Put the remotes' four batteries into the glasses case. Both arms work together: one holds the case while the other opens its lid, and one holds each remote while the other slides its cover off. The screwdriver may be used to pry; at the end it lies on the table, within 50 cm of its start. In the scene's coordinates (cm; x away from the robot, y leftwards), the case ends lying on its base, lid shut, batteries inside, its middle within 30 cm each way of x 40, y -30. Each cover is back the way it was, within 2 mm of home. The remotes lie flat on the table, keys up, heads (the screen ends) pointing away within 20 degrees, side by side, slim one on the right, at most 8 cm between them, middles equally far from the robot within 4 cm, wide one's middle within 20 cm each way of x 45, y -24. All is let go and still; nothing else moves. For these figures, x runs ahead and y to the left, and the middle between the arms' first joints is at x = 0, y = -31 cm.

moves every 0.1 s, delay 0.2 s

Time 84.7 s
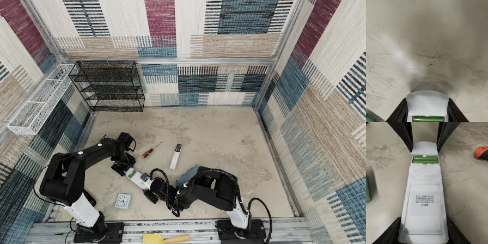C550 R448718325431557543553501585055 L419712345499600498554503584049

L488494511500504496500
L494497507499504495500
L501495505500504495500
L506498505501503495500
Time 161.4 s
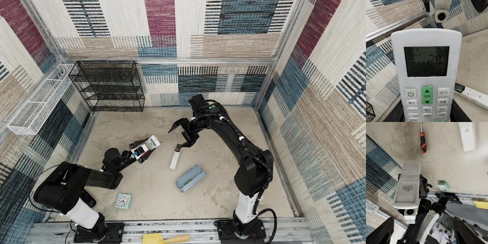C550 R488659353427568492557553437076 L455676362575504566555551434054

R531497471498497503500 L488515509483493500490
R537497469498498503500 L486515510481492500490
R529494475499498504500 L488512509485493500490
R528495474498499505500 L487514508484493500490
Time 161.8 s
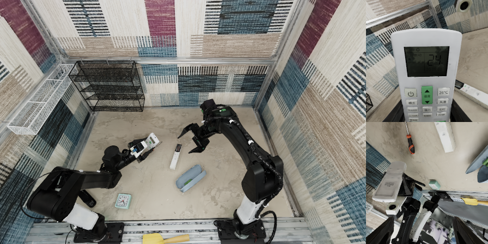C550 R497661348428568491557552436076 L453677364572511569559544432054

R529498472498500505500 L487516507483492500490
R535500469497502505500 L485515508482491499490
R526497473497501505500 L488511507486493499490
R512493480498499505500 L485513509482491499490
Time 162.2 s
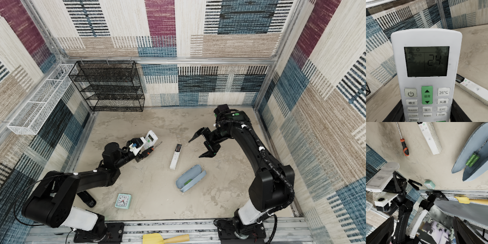C550 R509662344427568494554553434076 L451679365567521571563535430054

R500493485498497505500 L482516511479489500490
R496494487497497504500 L479517512476487500490
R495495487497498504500 L478518512474486500490
R496494488496499504500 L477523511472485501490
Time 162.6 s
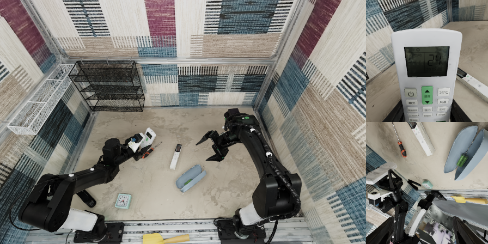C550 R513662342426567495554554435076 L446681369560534573570522432054

R496494488496499504500 L477525510471484501490
R497494490497499503500 L477527509471484502490
R497495493 L476532508470484502490
R499498496 L475536508469484503490
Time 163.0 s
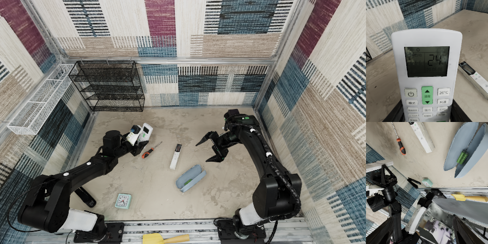C550 R512661340425565493553554434076 L442681373551548572578510438054

L474537507468483503490
L474535507469483503490
L474534506470483504490
L474534505470483505490
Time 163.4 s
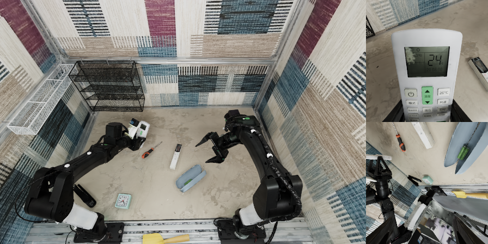C550 R512661339424564492552553433076 L437686379539566564586498449054

L474535504470483505490
L474535503470483506490
L473535501470482506490
L472536500469482507490
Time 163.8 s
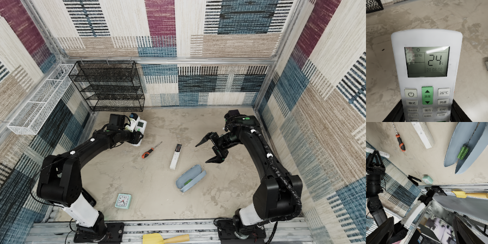C550 R512661339424564492552553433076 L431690386526582551594492466054

L472536499469482507490
L471536498469483508490
L471536495468483509490
L472538492469484509490
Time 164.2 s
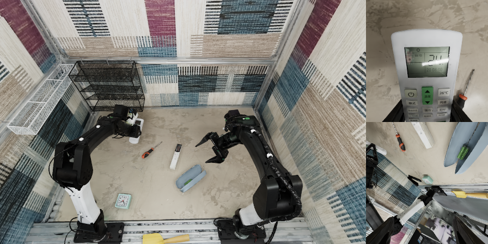C550 R512661339424564492552553433076 L426695392516591538598491481054

L473539489470485509490
L476538483473487508490
L481536479478491507490
L485532476482494505490
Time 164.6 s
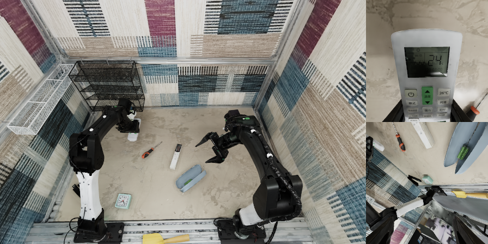C550 R512661339424564492552553433076 L421701398506597522600495495054

L489529478486496503490
L490527482489496502490
L491527484490496502490
L491529484490497502490
